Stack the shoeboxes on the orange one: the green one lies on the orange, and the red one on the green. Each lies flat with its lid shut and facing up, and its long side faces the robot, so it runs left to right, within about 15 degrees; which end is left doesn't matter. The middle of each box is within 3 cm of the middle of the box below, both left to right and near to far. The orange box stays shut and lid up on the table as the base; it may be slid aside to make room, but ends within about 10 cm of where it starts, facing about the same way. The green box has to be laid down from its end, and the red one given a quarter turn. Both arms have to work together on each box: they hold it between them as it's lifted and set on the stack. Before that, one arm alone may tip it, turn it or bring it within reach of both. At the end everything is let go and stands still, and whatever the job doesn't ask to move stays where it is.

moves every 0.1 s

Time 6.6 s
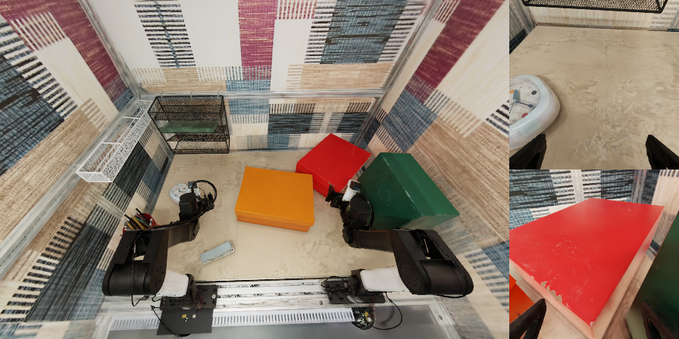C551 R595669359519522596598505479093 L429682361492548587600500509093

L514496504495504495500
L527493508490508490500
L538486512486511486500
L546481511484513483500
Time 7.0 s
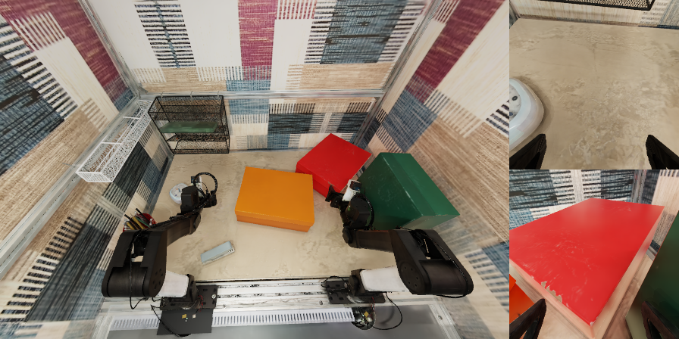C551 R595669359519522596598505479093 L435679365502555583600493503093

L548485505481513482500
L548491499478513482500
L548493495476513482500
L548495494475514482500
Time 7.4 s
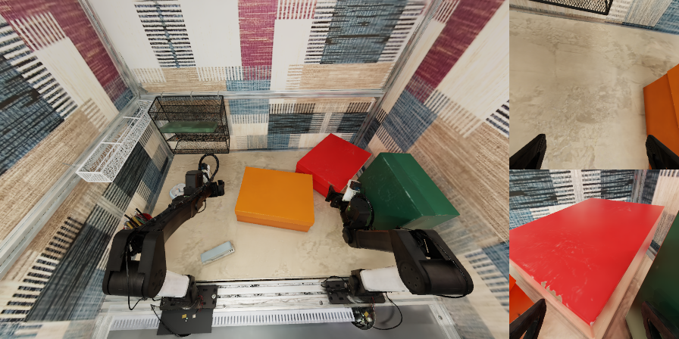C551 R595669359519522596598505479093 L449670369522565573597477492093

L534503491479510487500
L535503489479510487500
L538500489478510487500
L532497493483508489500
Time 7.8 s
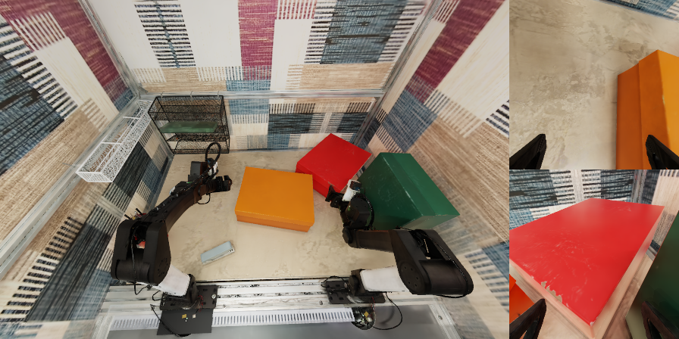C551 R595669359519522596598505479093 L459669369536573558592464487093

L536491494483509487500
L538490491481510486500
L531494494484508489500
L533492492484509488500
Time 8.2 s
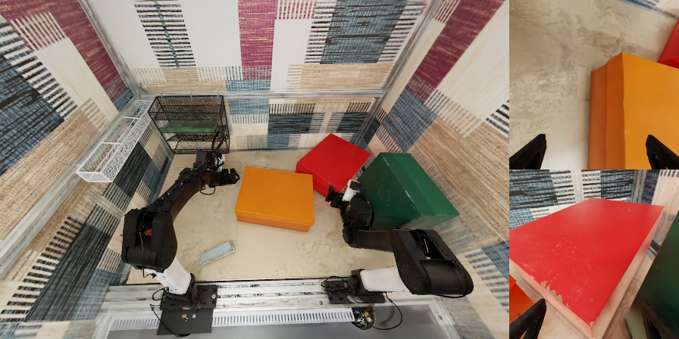C551 R595669359519522596598505479093 L468664370548575546587453485093

L531494489483508489500
L531492492484508489500
L524494492487506491500
L520496489488506492500
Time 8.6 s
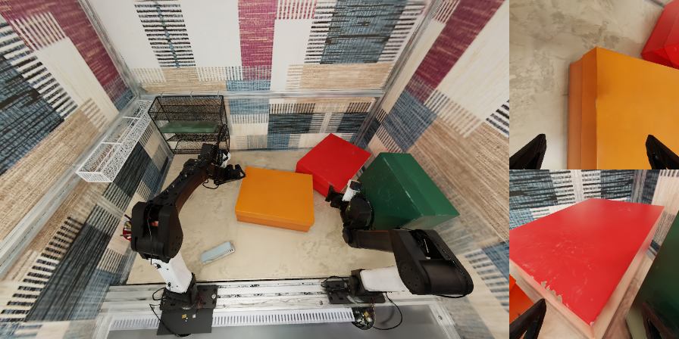C551 R595669359519522596598505479093 L475661370557575534582444485093

L518497490489505493500
L519496493490505493500
L518496494491505493500
L517496494492504494500
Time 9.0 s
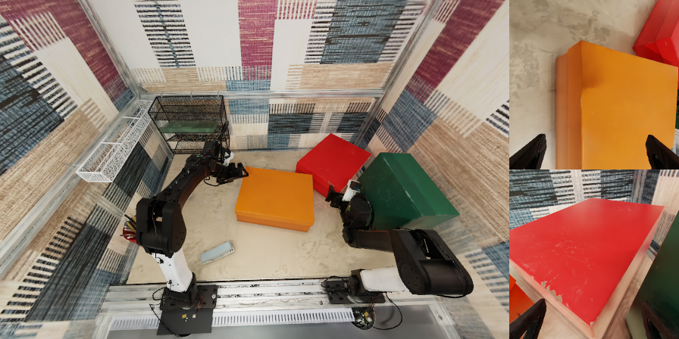C551 R595669359519522596598505479093 L479660369562574527578439486093

L515497494492504495500
L515497494492504495500
L515497495492504495500
L512498494493503495500
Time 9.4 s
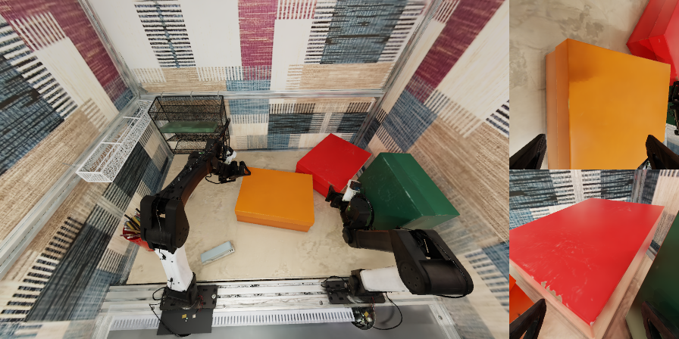C551 R595669359519522596598505479093 L482658370565573523576436487093

L509500494494502496500
L507501494495502497500
L506501495496501498500
L506501496497501498500
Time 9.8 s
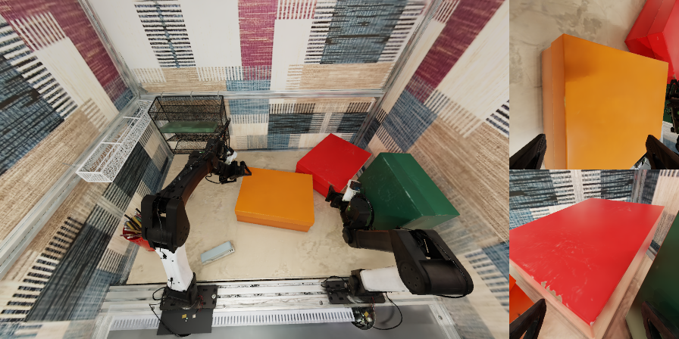C551 R595669359519522596598505479093 L483658369566572521575435488093

L506500497497501498500
L505500497498501498500
L503501498
hold
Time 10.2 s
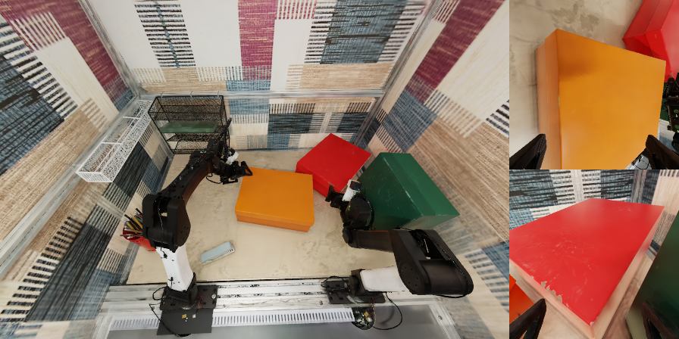C551 R595669359519522596598505479093 L484658368567572519574434488093

hold
hold
hold
L502515499
L505530498
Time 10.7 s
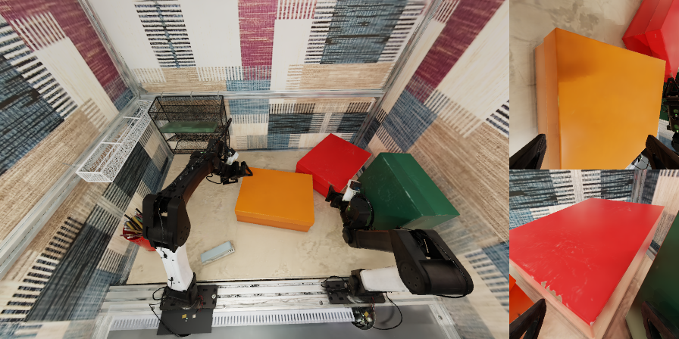C551 R595669359519522596598505479093 L484660368568571518574433489093

L506540498500500499500
L505539501
L503531507504499499500
L501526509505499499500
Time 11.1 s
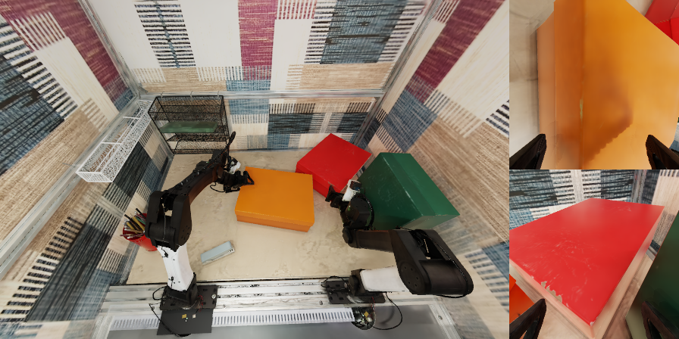C551 R595669359519522596598505479093 L486672365568572516574433491093

L495529504501498503500
L489534498496497507500
L483532496495496510500
L476535494493494513500
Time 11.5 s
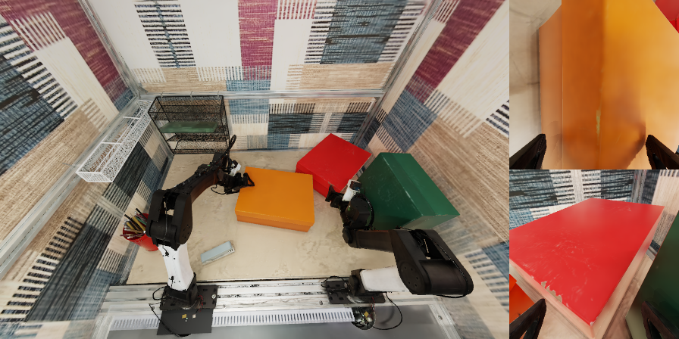C551 R595669359519522596598505479093 L486676365568571516573432491093

R497507501496499499500 L467535493493494513500
R495513502492497497500 L458535491493493513500
R491517505489496496500 L447534488493493513500
R487518508488495495500 L434532487493492514500
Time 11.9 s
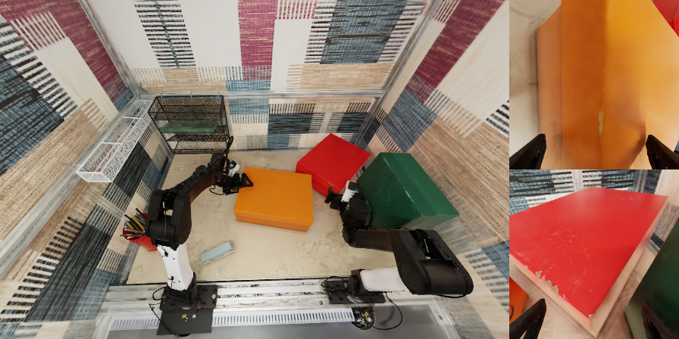C551 R595673359519529594598502480093 L483676366570569517571430491093

R483511512491495496500 L425531485493491515500
R481507513494495497500 L423529482493491515500
R487503511497496498500 L437529482493493516500
R487500509499497499500 L439528480493495516500
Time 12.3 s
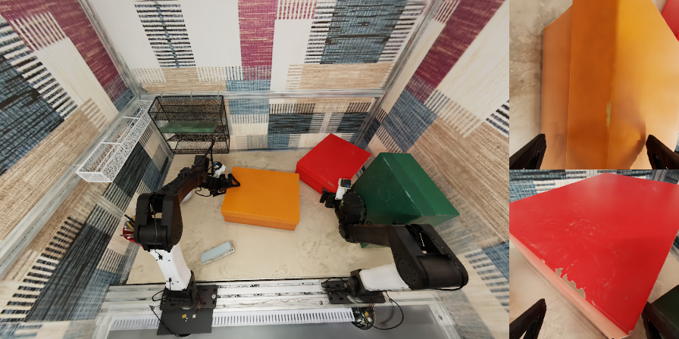C551 R589676362514535593599500485093 L468676365569569522571430495094

R486498508500497499500 L439527480493495515500
R486496508 L442527479493495515500
R483496510500497499500 L438527478493495515500
R479496510 L436526478493496515500
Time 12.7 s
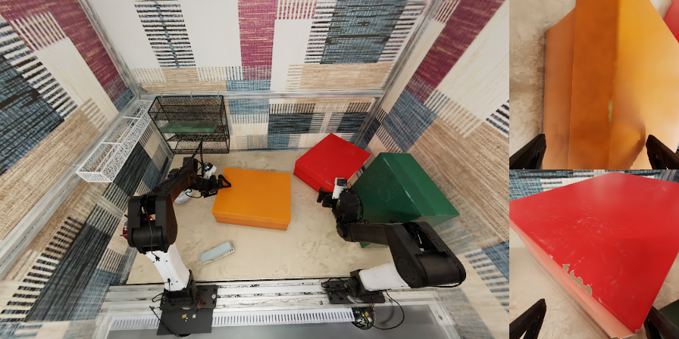C551 R585676363511535593599499488093 L457676364568569525572430496094

R479497509500497500500 L442526479493496515500
R472497511499496500492 L440525478493496514500
R468498514499496500492 L440525479493497515500
R460497519498494501491 L441524479493497515500
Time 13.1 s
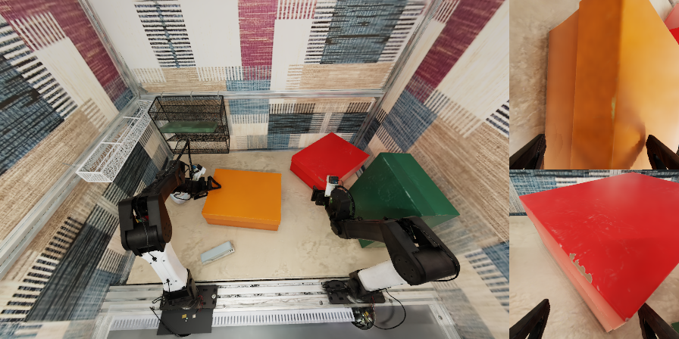C551 R576676366506536593600497494085 L445676362567569527572431498094

R458498520498494501495 L445524480493497515500
R461498522498495501493 L461524483493499513500
R461500523498495501495 L475524485493501511500
R464500524498495501493 L489516489495502507500
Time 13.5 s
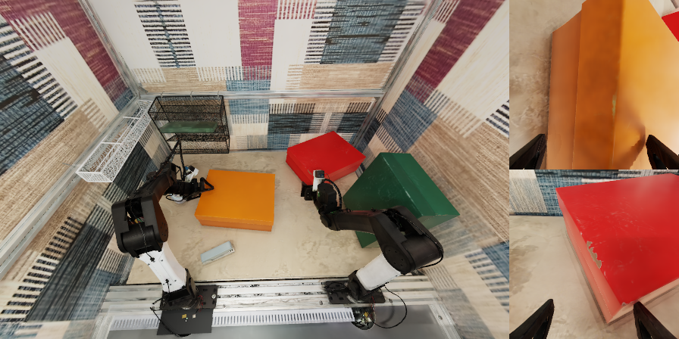C551 R563675373499537593600498502076 L439676361566570528573432498094

R466500524498495500500 L497508492497502503500
R470500523498496500495 L501497494498502502500
R472500521498496500500 L505486496499502500500
R477500518498496501500 L502475496
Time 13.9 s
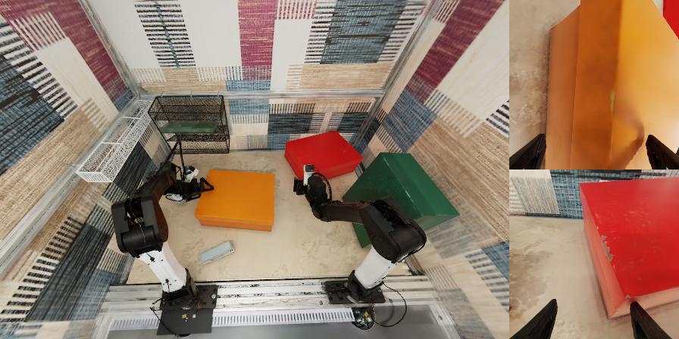C551 R554675380495539592600497507071 L439675360566570527573432499093

R482500515498497501500 L500466498
R486501511 L499466498
R491501504 L499469495
R494502499 L500472493
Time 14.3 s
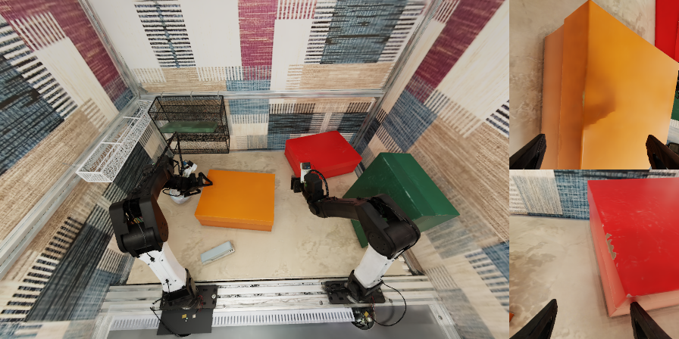C551 R552675383494540591600497508071 L439667361566570526573432500093

R496502497499499500500 L499474493
R498502496 L499474494
R498502494 L498476494503501502500
R499502493 L498477495503501502500
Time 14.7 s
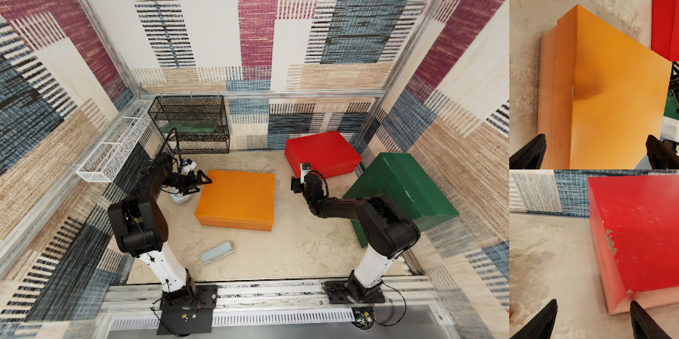C551 R552677382494541591600497508071 L439663361566570525573431500093

R499500494 L498478495503501502500
R498497495 L497477496503501502500
R498494496 L497479495503501502500
R498492497 L498483495503501502500
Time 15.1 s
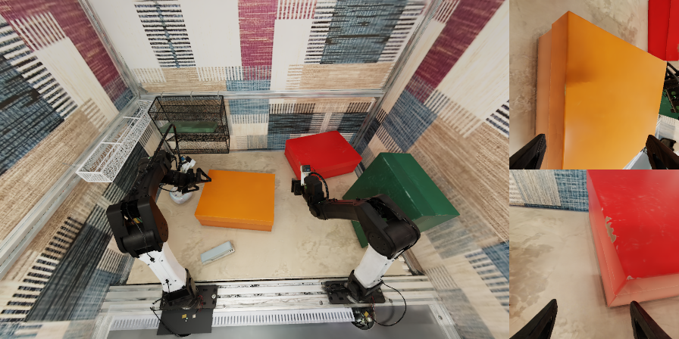C551 R553679380494543590600496508071 L439660361566570525573431500093

R497490498 L498487495503500502500
R497489499 L498488496503500502500
R497489499 L497488496503500502500
R497489499 L497488496503500502500
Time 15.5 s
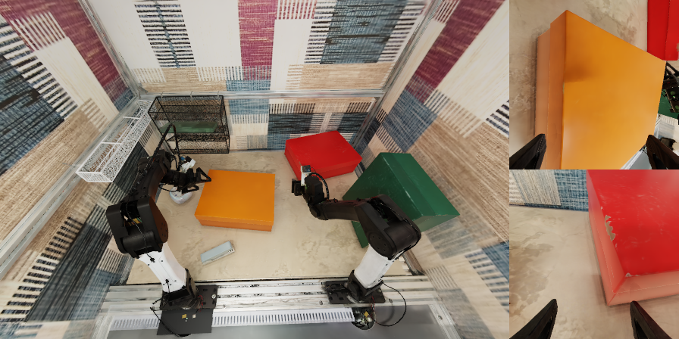C551 R553678380494543590600496508071 L439659361566570525573431500093

R496490500 L498490496503500502500
R497493501 L499494498
R498497501 L499499499
L499503500
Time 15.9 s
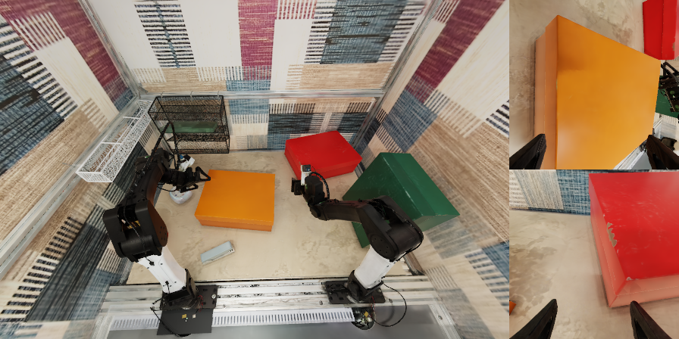C551 R552677380493542591600497509071 L439656360566570527574432497093

L499504500
L499503500
L499503500
L500503500
L500502500
L500502500
L500502500
L500502500
R510484496500502499493 L500502500
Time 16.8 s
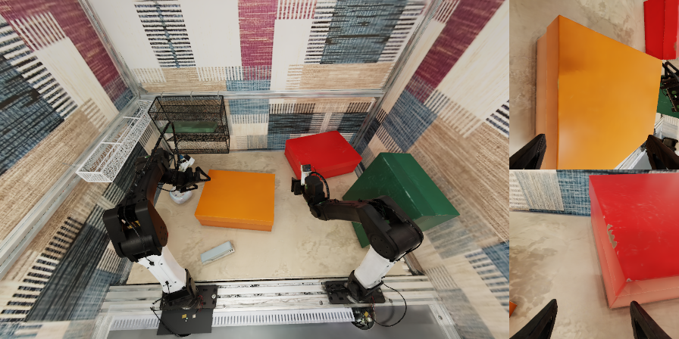C551 R552676380493541591600497509070 L439656360565571527574433497093

R520467491500503498493 L500502500
R531451486500504497491 L500502500
R538447482499505496494 L500502500
R542456479496505494492 L500502500
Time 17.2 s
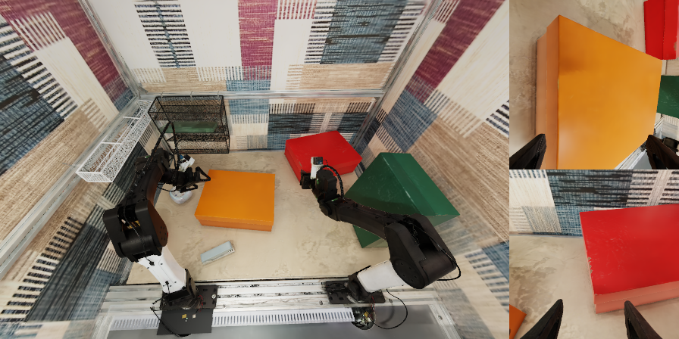C551 R560656376496534594600499504059 L439656360565571527574433497093

R540463477493504492494 L500502500
R539463477493503492492 L500502500
R538459476493503492494
R539459474494503493491 L500502500
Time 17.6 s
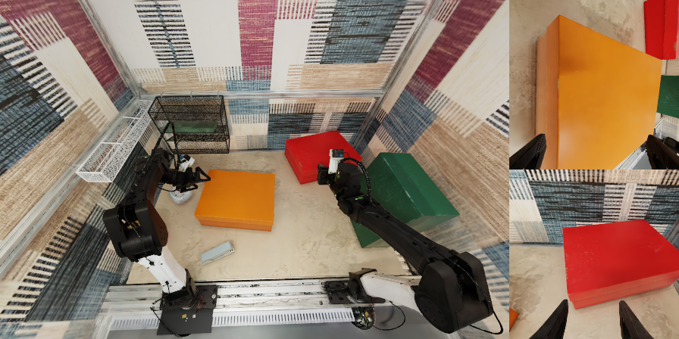C551 R572638370503533594600496498048 L439656360565571527574433497093

R538461473494502493494
R539464471493502493491
R538465471493502493494
R538465469493502493491
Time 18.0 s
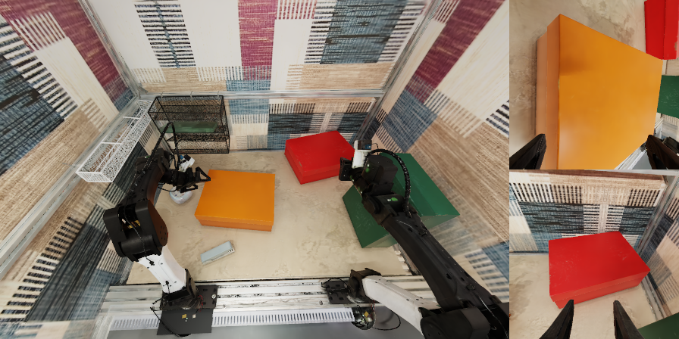C551 R586620362509531595599493492038 L439657360565571527574433498093

R537466467494502494494
R538468465494502494490
R538470464495502495493
R534479467495501496489
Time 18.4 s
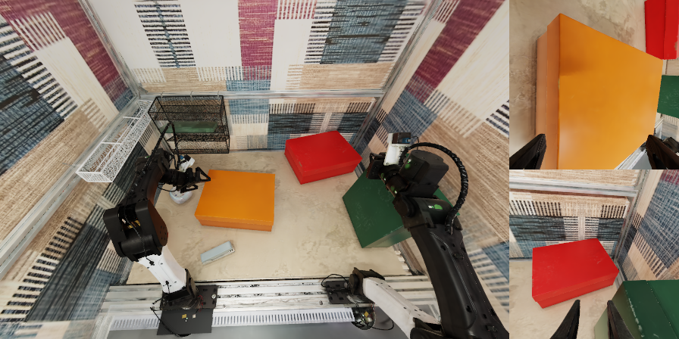C551 R601605351518528594598489484026 L439657360565571527574433498093

R529487470495500497492
R525493474494499497500
R514499483494498498500
R515498482496498498492
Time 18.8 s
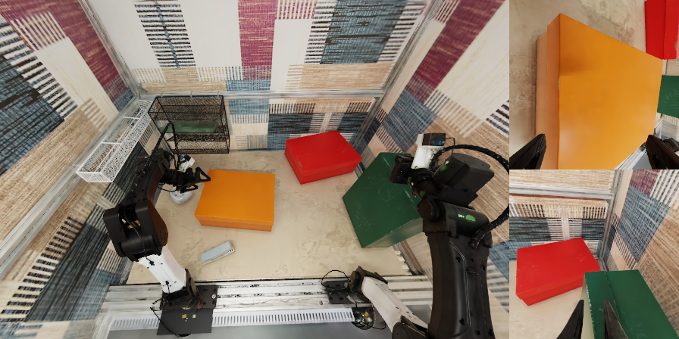C551 R611600343523528593597488480018 L439657360565571527574433498093

R518498479497499499492
R528495474499501498495
R517494481
R514496482499497499494
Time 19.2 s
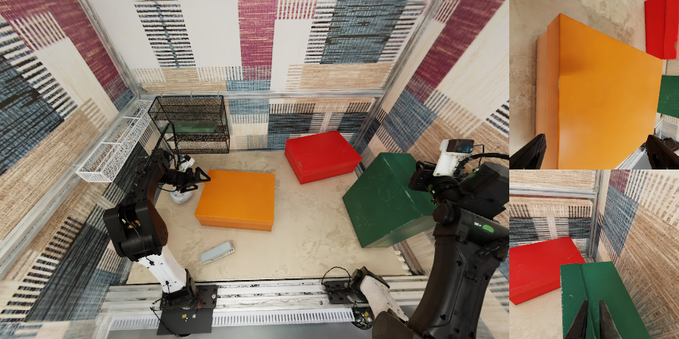C551 R620598335529527592596487474010 L439657360565571527574433498093

R516498481499497499495
R526499475500500499500
R516500482
R512502483500497500495
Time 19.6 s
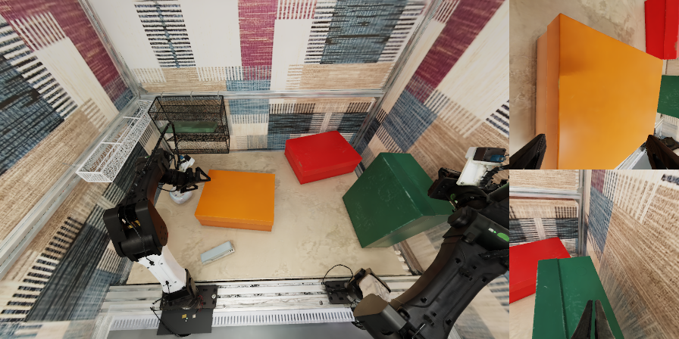C551 R630596327534525591594487469002 L439657360565571527574433498093

R514504481501497500495
R524506474501499500500
R517508482
R516512485500496501500
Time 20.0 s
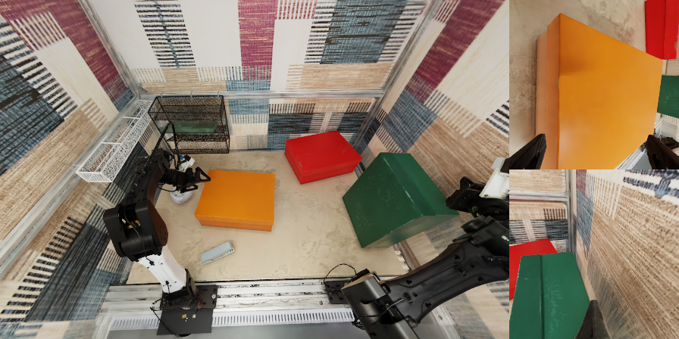C551 R637595318538521590592486464000 L439657360565571527574433498093

R518516484501496501500
R527519476501499502500
R521516483
R518517485502496501500
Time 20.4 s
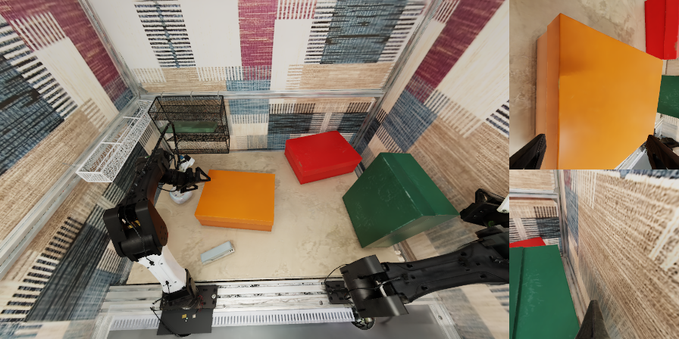C551 R645599310541520589591488461000 L439657360565571527574433498093

R518521483502496501500
R522525476503498500500
R517519483
R512525486502497501500
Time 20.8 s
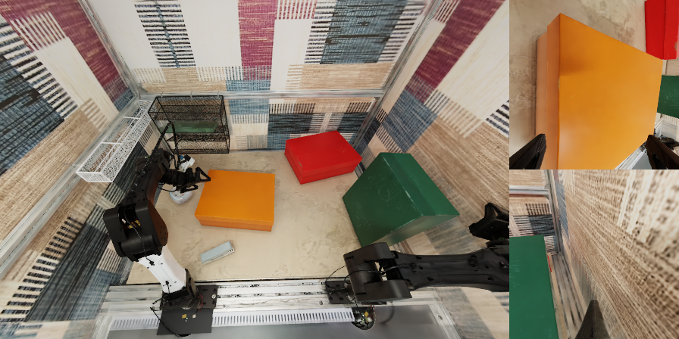C551 R651605303542518589591490459000 L439657360565571527574433498093

R510530486502497500500
R512539482502498501500
R509531487
R505531491
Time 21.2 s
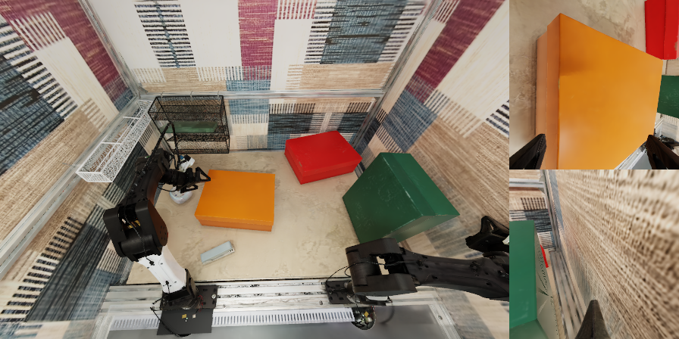C551 R654614298543518589590492458000 L439657360565571527574433498093

R500534493501497500500
R499544491502498502500
R499534493
R496531495
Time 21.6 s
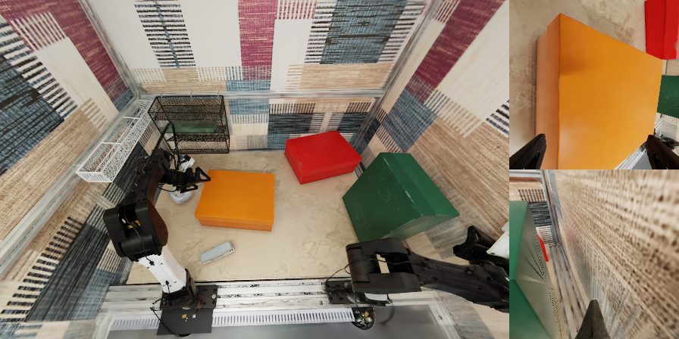C551 R655627296542518589591495458000 L439657360565571527574433498093

R494532496
R492542496501498500500
R494533497
R493531498
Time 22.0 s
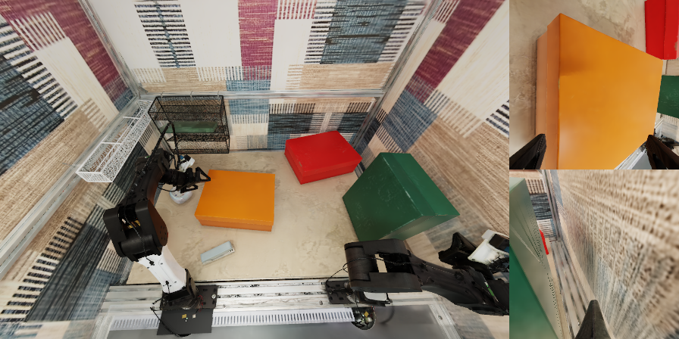C551 R653638295542517589591496458000 L439657360565571527574433498093

R491532498500498499500
R488542497500499501500
R491533498
R489532499501499501500
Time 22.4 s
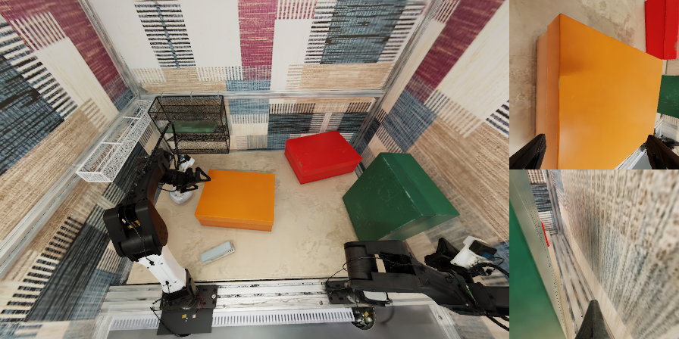C551 R650649295542518589591497458000 L439657360565571527574433498093

R488532500
R486537499501498502500
R488531499
R490524500
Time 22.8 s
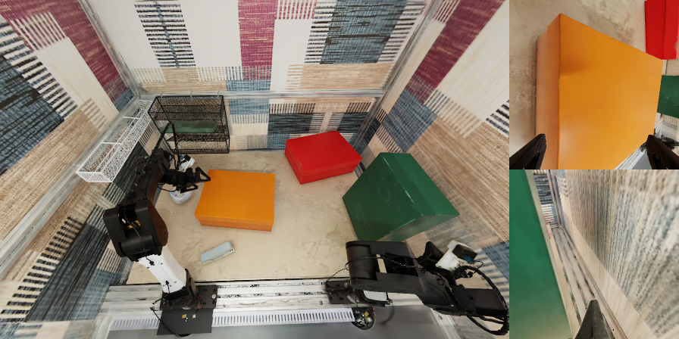C551 R647659295542519589591498458000 L439657360565571527574433498093

R489523501
R489521501501498501500
R491518500
R492514500501499502500
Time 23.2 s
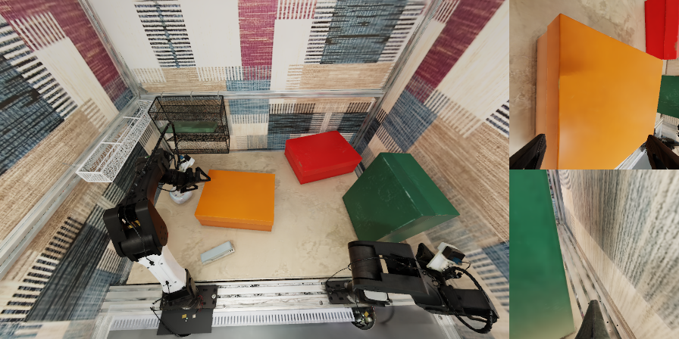C551 R644664295541519589591497458000 L439657360565571527574433498093

R492513500
R492513501501499503500
R492513501501499503500
R492514500501499503500
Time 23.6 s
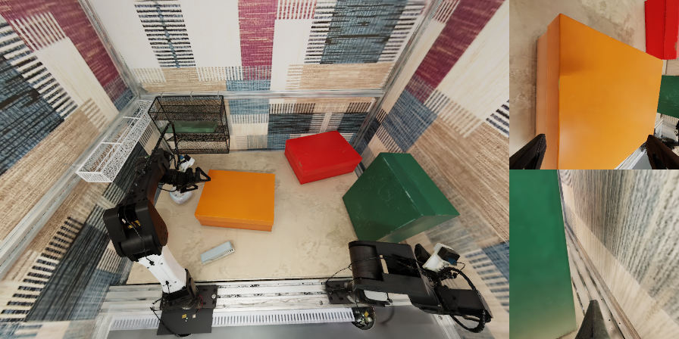C551 R643666295541519589591497458000 L439657360565571527574433498093

R493513500501499503500
R494510500501499503500
R495508500501499503500
R495507500501499503500
